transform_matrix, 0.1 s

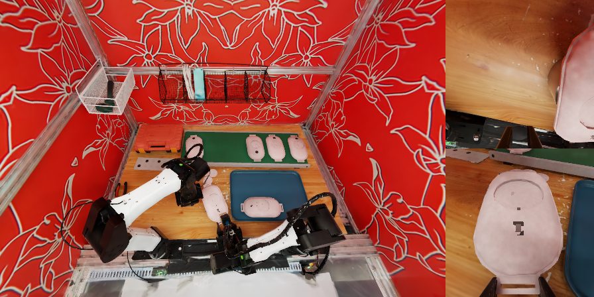R 85 37 55, 84 31 -45, 35 -94 0, 37. L 155 168 116, -1 -2 -100, 29 -96 1, 16. Camera -150 61 856, 63 -4 -78, -3 -100 2
right matrix: 0.419 0.350 0.838 0.085 0.161 -0.937 0.311 0.037 0.893 0.005 -0.449 0.055; gripper: 0.037
left matrix: 0.955 0.295 -0.014 0.155 0.295 -0.955 -0.017 0.168 -0.018 0.012 -1.000 0.116; gripper: 0.016

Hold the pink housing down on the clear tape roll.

right gripper: 0.024
left matrix: 0.937 0.344 -0.055 0.143 0.343 -0.939 -0.026 0.127 -0.060 0.005 -0.998 0.115; gripper: 0.011
